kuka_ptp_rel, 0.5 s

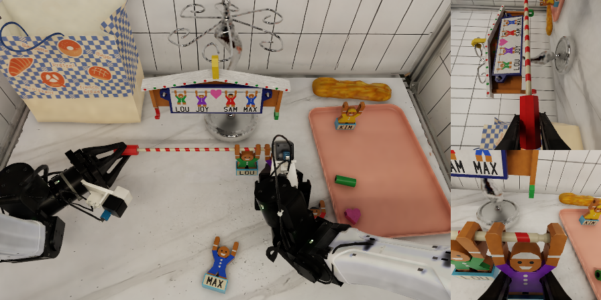R joints 45 91 36 24 42 18, 353 -111 122, 93 -2 -37, -1 -100 5, 35. L joints 7 102 25 77 54 87, 374 207 154, 67 -74 0, -4 -4 -100, 20. Camera 4 5 714, 56 -1 -83, -1 -100 1

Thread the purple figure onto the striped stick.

R: PTP_REL {A1 3.84, A2 4.97, A3 5.61, A4 -2.71, A5 3.23, A6 3.27}
R: GRIP(0.0)
L: PTP_REL {A1 0.00, A2 0.00, A3 0.00, A4 -0.02, A5 -0.06, A6 -0.14}
L: GRIP(0.0)
